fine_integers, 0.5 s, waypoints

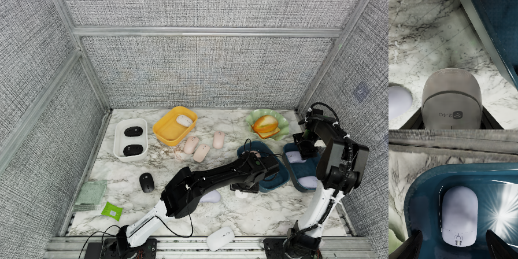R 404 -451 67, 12 -14 -98, -99 -9 -11, 78. L 220 -136 71, 18 -3 -98, -12 -99 1, 59. Camera -130 69 881, 63 -1 -77, 0 -100 1
40419,-45117,6678,22863,-21069,2900,7836,21958,-13629,7076,31017,-1868,2835,5923

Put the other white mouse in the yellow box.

39799,-44900,10433,22844,-21031,3054,7906,21598,-12783,9369,31273,-1910,2584,4136
